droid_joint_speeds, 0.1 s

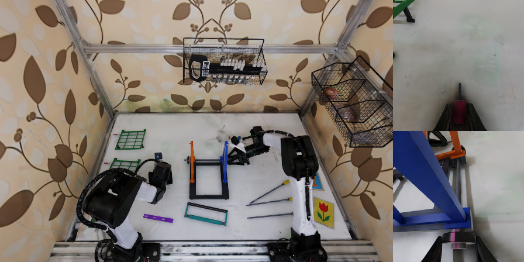R joints 8 137 93 -47 -61 -73, 403 -97 23, -12 87 -48, 96 -1 -26, 38. L joints -23 96 24 26 -23 -19, 343 233 16, 75 10 -66, 12 -99 -2, 19. Camera -130 63 898, 63 0 -77, 0 -100 0

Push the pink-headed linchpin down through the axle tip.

[0.00, 0.00, 0.00, 0.00, 0.00, 0.00, 0.61, 0.01, 0.02, 0.00, 0.01, 0.01, 0.01, 0.80]
